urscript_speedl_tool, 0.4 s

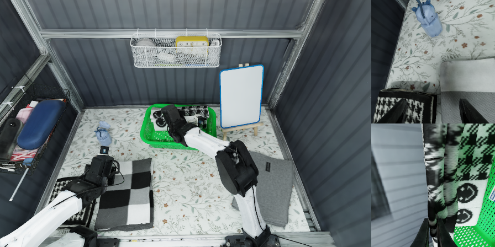R -37 711 644, 2 45 90, 1 90 -45, 9. L -359 771 388, -35 65 67, 92 39 10, 65. Camera 895, 0 77 64, 100 1 0

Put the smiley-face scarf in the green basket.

speedl(in_tool([-0.006, 0.112, -0.015, -0.13, -0.01, 0.00]), a=5) # right
rq_move(255) # right
speedl(in_tool([-0.104, -0.012, -0.043, 0.32, -0.62, 0.19]), a=5) # left
rq_move(99) # left
